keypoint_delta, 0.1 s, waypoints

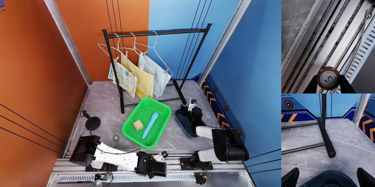R 371 768 512, 13 32 94, 99 -1 -14, 93. L 73 813 119, 30 93 19, 51 1 -86, 38. Camera 877, 0 77 64, 100 0 0

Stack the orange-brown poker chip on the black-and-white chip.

R500500500 L481494513487504499490506487
